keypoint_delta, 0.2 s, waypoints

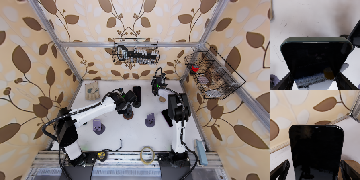R 232 689 655, 33 49 81, 89 13 -44, 92. L -99 644 391, -14 83 53, 99 6 15, 71. Camera 801, 0 77 64, 100 0 0

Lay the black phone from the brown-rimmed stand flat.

R500500500496499502504501498 L428475525509523441536534448
